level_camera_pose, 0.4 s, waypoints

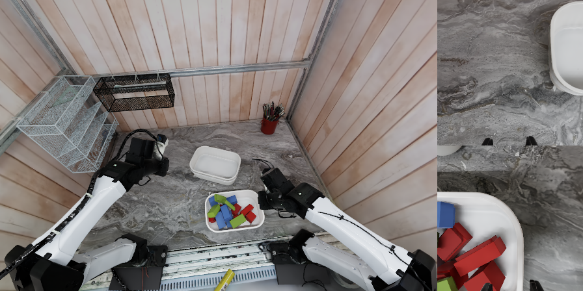R 162 689 266, -22 91 34, 98 19 11, 26. L -244 593 396, 11 75 65, 96 10 -28, 24. Camera 805, -2 78 63, 100 3 0
R540672316478591534598519511026 L439648349511575565596510472024

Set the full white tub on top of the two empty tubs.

R541672316479592533598519511025 L439647348512575565596509472025
